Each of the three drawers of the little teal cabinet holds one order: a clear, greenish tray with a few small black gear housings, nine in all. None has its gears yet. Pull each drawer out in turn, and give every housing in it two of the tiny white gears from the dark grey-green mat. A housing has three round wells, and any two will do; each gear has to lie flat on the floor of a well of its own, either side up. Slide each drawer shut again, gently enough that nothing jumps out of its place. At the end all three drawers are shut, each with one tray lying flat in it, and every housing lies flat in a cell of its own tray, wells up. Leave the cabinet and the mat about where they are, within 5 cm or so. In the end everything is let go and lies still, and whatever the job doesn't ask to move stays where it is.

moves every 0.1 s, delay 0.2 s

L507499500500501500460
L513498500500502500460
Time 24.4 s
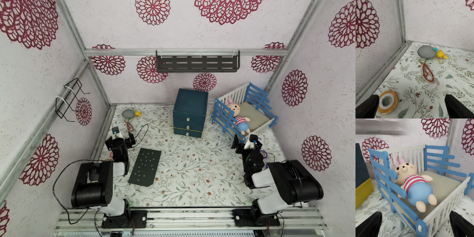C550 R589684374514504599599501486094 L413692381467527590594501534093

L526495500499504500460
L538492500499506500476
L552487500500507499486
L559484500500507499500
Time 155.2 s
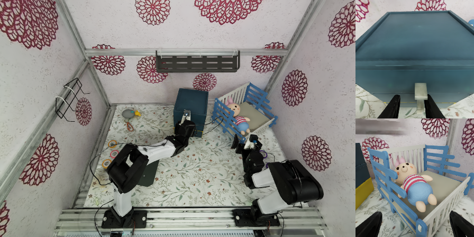C550 R589684374514504599599501486094 L509678394515535592598503483034

L506527484502501497500
L508532487502501497500
L509531490
L508527492
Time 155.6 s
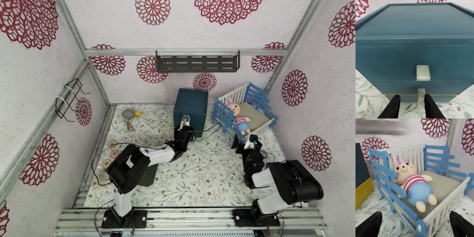C550 R589684374514504599599501486094 L508684392516533593598502483034

L509513500
L510503507
L511499509
L512495511
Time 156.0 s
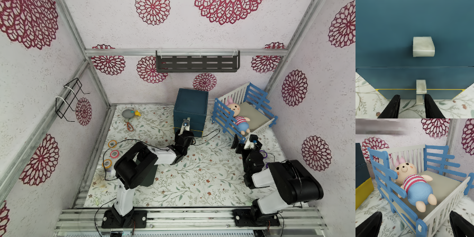C550 R589684374514504599599501486094 L509693392516533593598502482034

L510493509
L508494505
L507499499
L507500496
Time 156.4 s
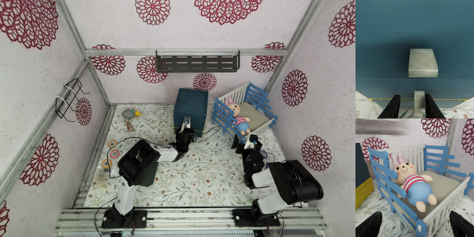C550 R589684374514504599599501486094 L511692397516532593598500483034

L507501495
L507501495
L507501495
L507501495
L506500495
L505500496
L503500497
L503500497
L503501497
L501501498
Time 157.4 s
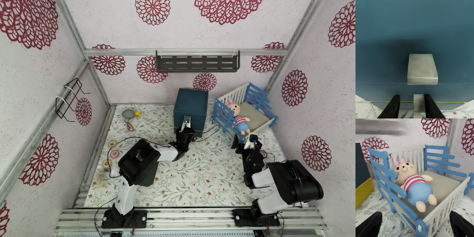C550 R589684374514504599599501486094 L511692397517532593598500482034

hold
hold
hold
hold
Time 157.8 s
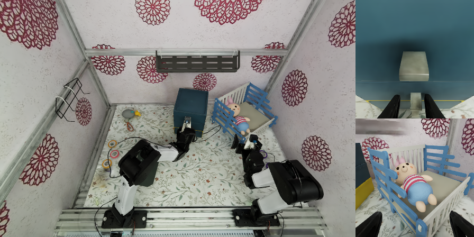C550 R589684374514504599599501486094 L512692397517532593598500482034

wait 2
L500499500500499500495
L500499500500500500495
L500499500500500500490
L501498500500500500490
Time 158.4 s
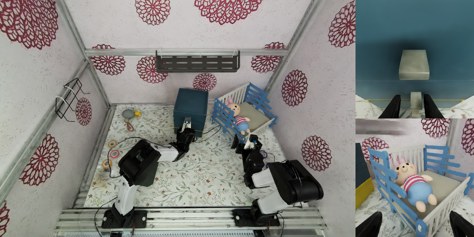C550 R589684374514504599599501486094 L512693397517533593598500482031

L501498499500500500490
L500499500500499500490
L499498501501499500490
L498498501501499500492
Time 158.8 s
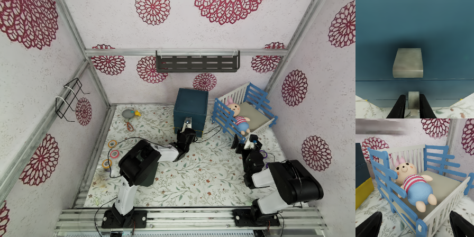C550 R589684374514504599599501486094 L513693396518533593598500481017

L498499496501499500495
L498499492501499500495
L496499484500499500505
L493500477499499500500
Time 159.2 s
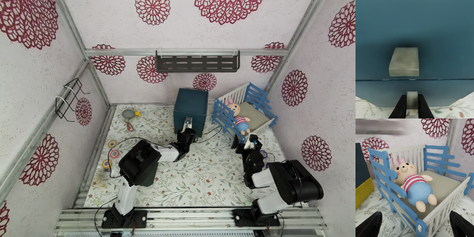C550 R589684374514504599599501486094 L513693396518533593598500481015

L492500467497499501500
L491500462495500501500
L490501457492500501500
L489501453491500502500
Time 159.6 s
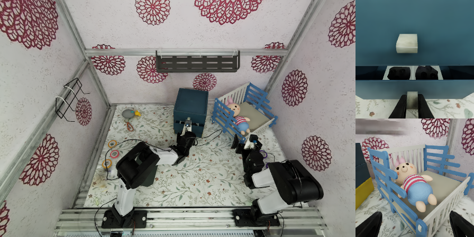C550 R589684374514504599599501486094 L512693390517534592598500481015

L489501452490500502500
L489501451490500502500
L489501453491500502500
L489501454491500502500
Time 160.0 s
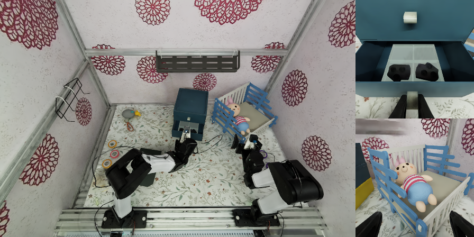C550 R589684374514504599599501486094 L509693376517542589598500482015

L490501459492500502500
L491501463493500502500
L492500469495500501500
L493500473495500501500
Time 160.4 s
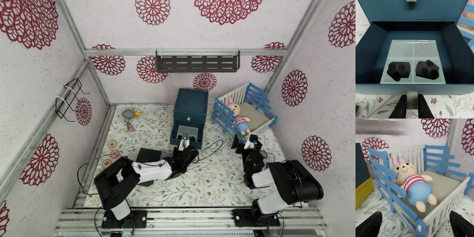C550 R589684374514504599599501486094 L507693363516550585598500482015

L494500479496500501500
L494500483497500501500
L495500488
L496500491
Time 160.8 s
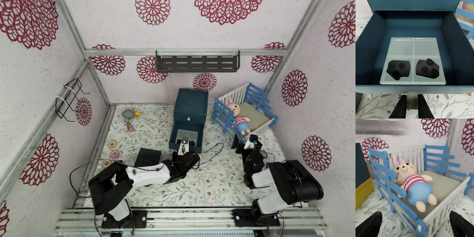C550 R589684374514504599599501486094 L506693357515554583598500482015

L496500493
L496499494
L496499495
L496499495
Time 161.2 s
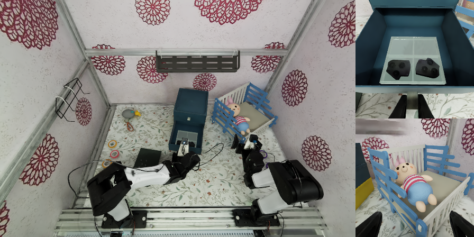C550 R589684374514504599599501486094 L506693355515555582598500482015

L497499496
L497499498
L498499500
hold
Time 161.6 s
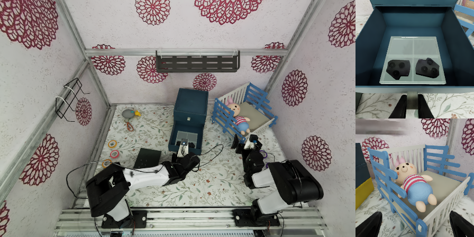C550 R589684374514504599599501486094 L505693354515555582598500482015

hold
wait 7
L499500500501500501514
L500500500501500501511
L501501500500500500507
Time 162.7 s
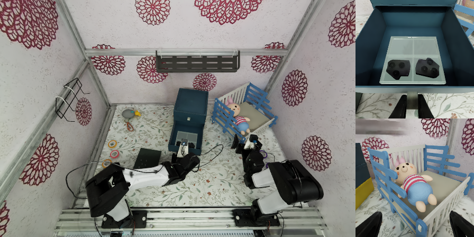C550 R589684374514504599599501486094 L505693354515555582598500482017

L503506499
L504507498497501498500
L504507498497501498500
L502507493497501498500
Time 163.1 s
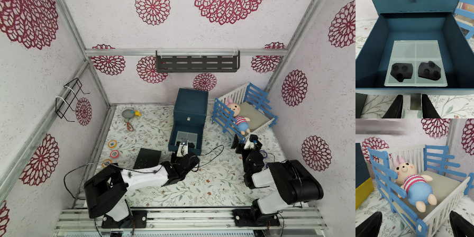C550 R589684374514504599599501486094 L504691354514553584598502482026

L501506487
L498505479
L496501475498501500500
L486504482495501503500
L478509490492500506500
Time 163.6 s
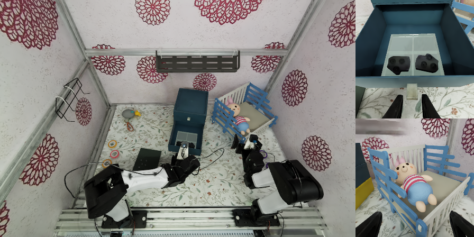C550 R589684374514504599599501486094 L505694350516555582598502480026

L463513501487499509494
L453515508483499511494
L439509514480498510500
L433505514478499510500
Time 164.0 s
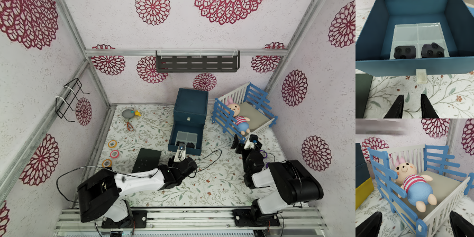C550 R589684374514504599599501486094 L498695348512561578598505480022

L430506513475501507500
L433507511473503505500
L444512507473507501500
L453517503473510498500
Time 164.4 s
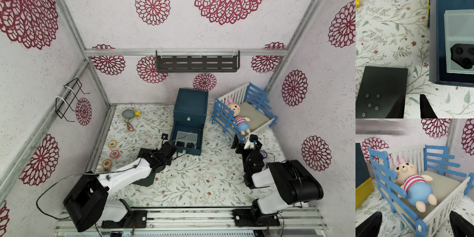C550 R589684374514504599599501486094 L473697356499577564599510489021

L466525497475513495500
L474531495476513493500
L490531491480512494500
L500528491484510495500
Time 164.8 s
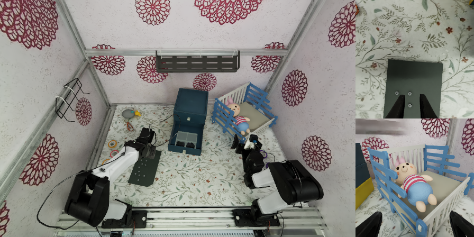C550 R589684374514504599599501486094 L453703359499590543599507488021

L506520493488507497500
L507515495491505497500
L506507498495503498500
L504502500497502497500
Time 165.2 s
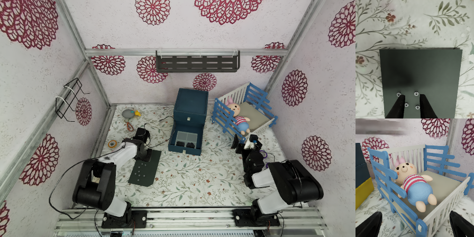C550 R589684374514504599599501486094 L450713355503596527598502481021

L504500501498501498500
L503500501498501498500
L504500501498501498500
L503500501
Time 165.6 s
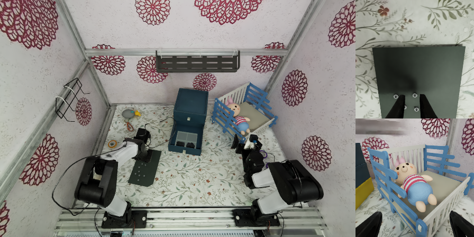C550 R589684374514504599599501486094 L450715355504597524598501480021

L503500501
L503500501
L503501501498501498500
L503501501498501498500
L503504500497501498500
L503505499496501498500
L503507499496501498500
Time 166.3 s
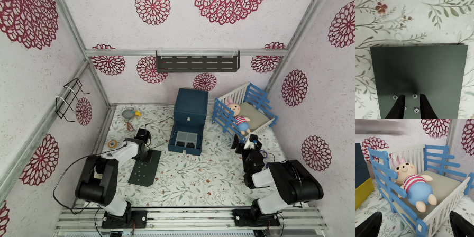C550 R589684374514504599599501486094 L450716354503597523598501480021

L502507499496500498500
L502505499496500498500
L502503500497500498500
L502501501
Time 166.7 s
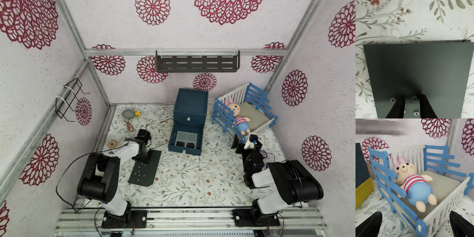C550 R589684374514504599599501486094 L450718354503598519598501479021

L503500501
L503500501
L503500502
L502500501
hold
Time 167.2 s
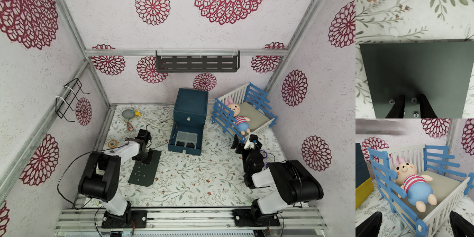C550 R589684374514504599599501486094 L451719354503598518598501479021

hold
hold
hold
hold
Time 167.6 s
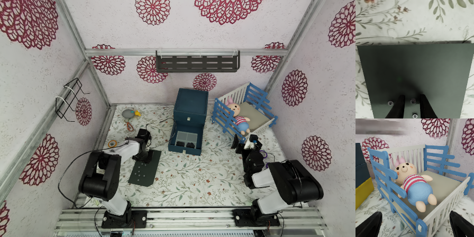C550 R589684374514504599599501486094 L451719354505598517598499480021

hold
hold
L499500501500500501479
L499500502500500501479
L499500501500500500494
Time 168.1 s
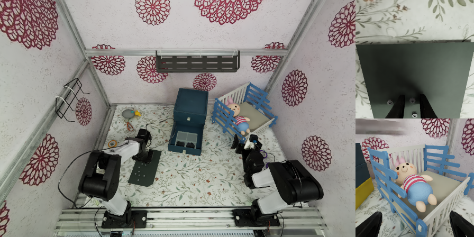C550 R589684374514504599599501486094 L451719354505598517598499480013

L499500501500500500494
L500494502502500500494
L501489504505500500494
L502478507509500499494
L503467510513500497494
L506463515513500497494
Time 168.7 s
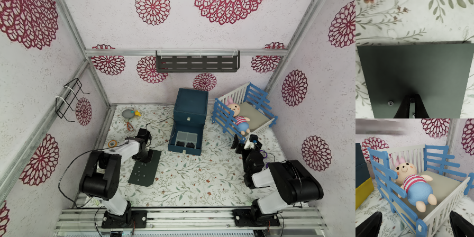C550 R589684374514504599599501486094 L451718354505598518598499479006

L510465517510500497494
L518464521507500498494
L524460524506499497494
L533454525506499497494
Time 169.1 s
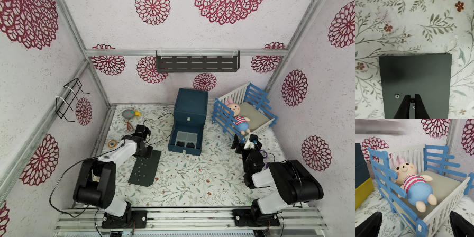C550 R589684374514504599599501486094 L452708359507595529598499479006

L536452524504498496494
L538452519502497496494
L538452515502496496494
L539456507500496497494
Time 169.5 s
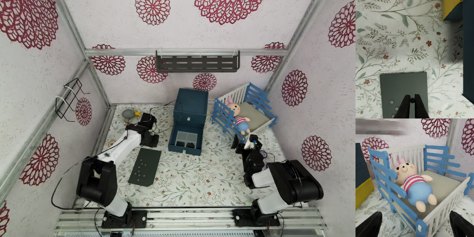C550 R589684374514504599599501486094 L463691370512592537597496477006

L539460502499496497494
L539470497497496497494
L537480494496495498494
L537498490493495500494
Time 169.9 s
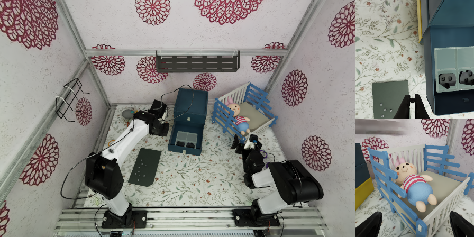C550 R589684374514504599599501486094 L478675375518590541597492476006

L537512489491495502494
L532532489488495505494
L526545492487494508494
L513548496488494509494
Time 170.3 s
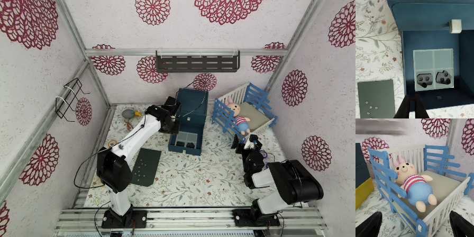C550 R589684374514504599599501486094 L492673373518592535597490477006

L505545499490495508494
L500533500494496506494
L499523501496497505494
L499514501498497504494
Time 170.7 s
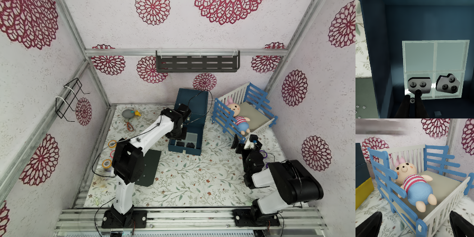C550 R589684374514504599599501486094 L497689371510597522598495480006

L499510501499498503494
L500505500
L500502500
L500502500
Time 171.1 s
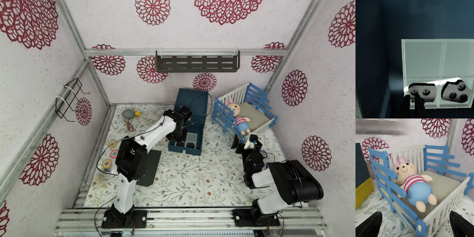C550 R589684374514504599599501486094 L497694371507598518598497481006

L501503500
L501504500
L501504500
L501504500
L501505500500499502494
L501508500
L501510499499499502494
L501509500
L500508500
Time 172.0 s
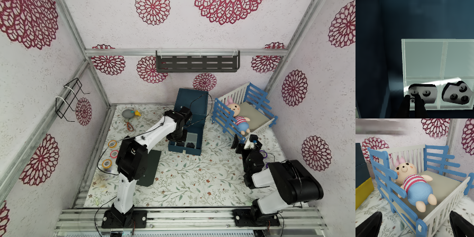C550 R589684374514504599599501486094 L497694371505598518598498481006

L500506500
L500505499
L500505499
L499505499
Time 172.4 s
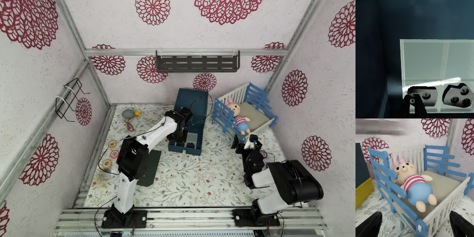C550 R589684374514504599599501486094 L497695371505598518598498482006

L500504499
L500504499
L500503499
hold
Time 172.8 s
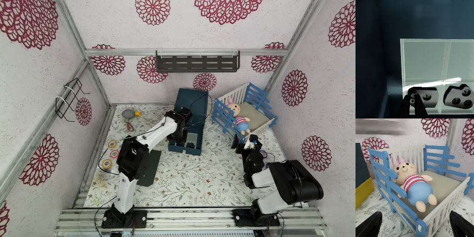C550 R589684374514504599599501486094 L497696371505598518598499482006

hold
hold
hold
L501498500
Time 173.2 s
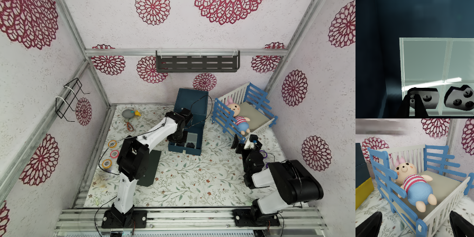C550 R589684374514504599599501486094 L497697371504598518598499482006

L502498500
L501498500
L501497500
L501497501
L501497501
L501496501
L500496501
L500496500
L500497499
L500498499
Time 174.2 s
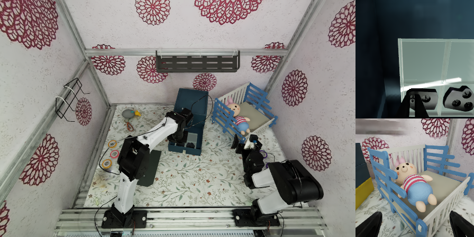C550 R589684374514504599599501486094 L497697371504598518598499482006

hold
hold
hold
L500499500500500500514
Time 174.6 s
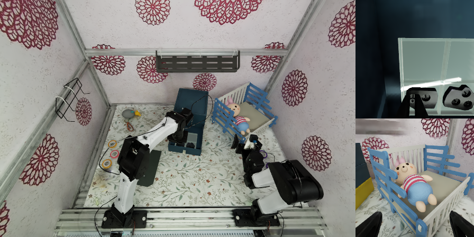C550 R589684374514504599599501486094 L497696371504598518598499482006

L500500501500500500508
L500500501500500500506
hold
L499495500501500499500
L499489501503500498500
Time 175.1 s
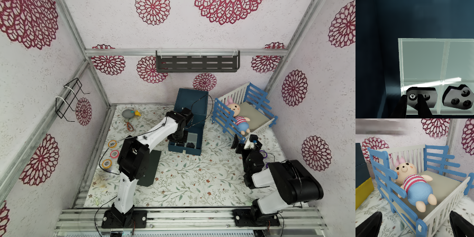C550 R589684374514504599599501486094 L497696371504598518598499482014

L499475501506500496500
L499461500509500494500
L495443500513500491500
L491432499516501489500
L481439499516501490507
L472454500515502493507
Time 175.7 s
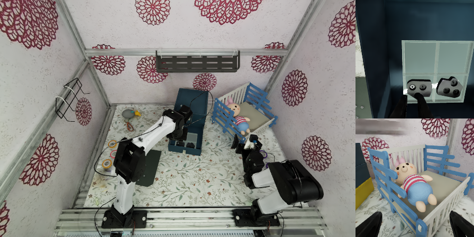C550 R589684374514504599599501486094 L497687371509596525598495482014

L458479504513502498500
L449495509512502502500
L446513508509503505500
L447522508508505506500
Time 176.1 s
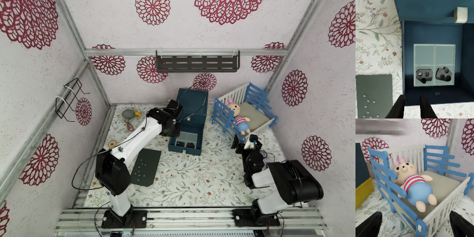C550 R589684374514504599599501486094 L488674370515592537598492482021

L451534502505508506500
L455542497503511506500
L460546491501513505500
L464546487499514503500
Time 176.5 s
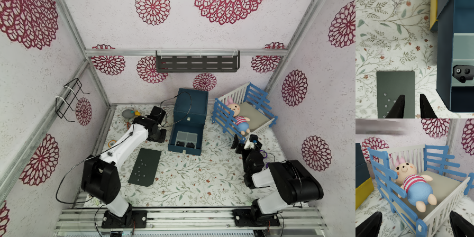C550 R589684374514504599599501486094 L466687367506593535598501481021

L468539487500515501500
L470532488501516500500
L473521492503517499500
L475513495505517498500
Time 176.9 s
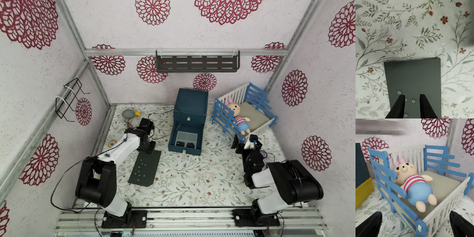C550 R589684374514504599599501486094 L454702361503596527596504473021

L482507499505515498500
L489506500504513498500
L498511499501511498500
L501518496497508497500
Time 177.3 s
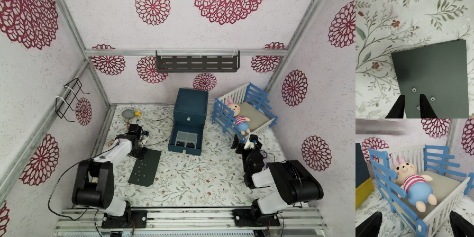C550 R589684374514504599599501486094 L444709357505597525593505463021

L502521495495505497500
L502522494494503498500
L502516495496502498500
L502510497498502497500
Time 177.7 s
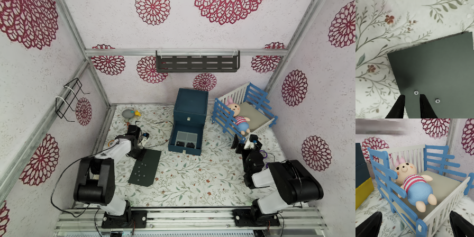C550 R589684374514504599599501486094 L443713357507597521590503458021

L502507497500502497500
L502506498500502497500
L502506497500502497500
L502506497500501497500
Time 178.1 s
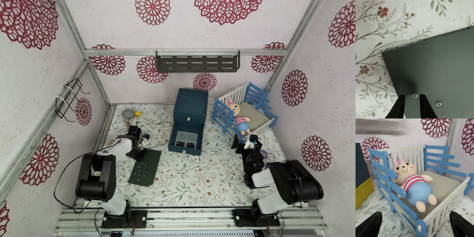C550 R589684374514504599599501486094 L443715356507598519590502457021

L502506497
L501507497499501497500
L501507497499501497500
L501507497499501497500
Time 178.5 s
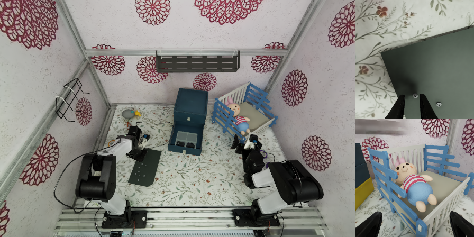C550 R589684374514504599599501486094 L443715356507598519590502457021

L502508497498501498500
L502509496498501498500
L502509496498501498500
L502507497499501498500
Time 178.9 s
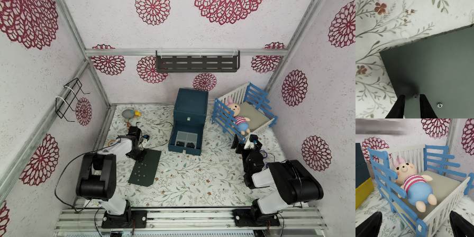C550 R589684374514504599599501486094 L443716355507598517590501457021

L502506497
L502505497
L501505497
L501505497
L502505497
L502504498
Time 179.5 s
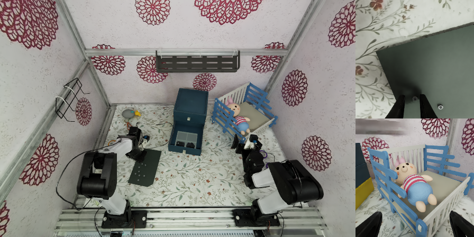C550 R589684374514504599599501486094 L443717355506599516590501457021

L502502499
hold
hold
hold
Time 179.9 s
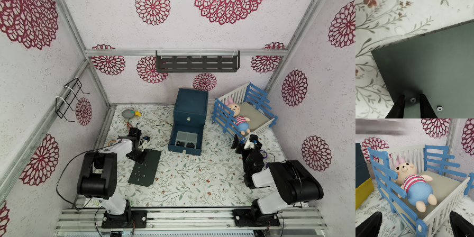C550 R589684374514504599599501486094 L443718354508598516590500456021

hold
L499500500499500500479
L499499500499500500479
L500499500499500500493
